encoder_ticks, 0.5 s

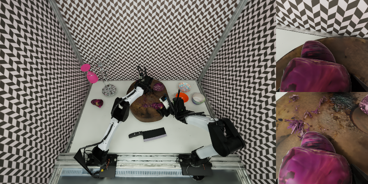R joints 20 86 38 11 -20 -15, 352 -116 102, 57 57 -59, 70 -71 -1, 83. L joints -33 148 133 -31 -35 -30, 595 40 102, 78 19 -60, 22 -97 -2, 83. Camera -112 46 882, 62 2 -78, 1 -100 -2
2277,3027,2475,2171,1822,1883,83,1673,3731,3564,1694,1645,1704,83

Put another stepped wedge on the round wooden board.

2277,3027,2475,2175,1820,1883,73,1673,3731,3569,1690,1644,1704,94
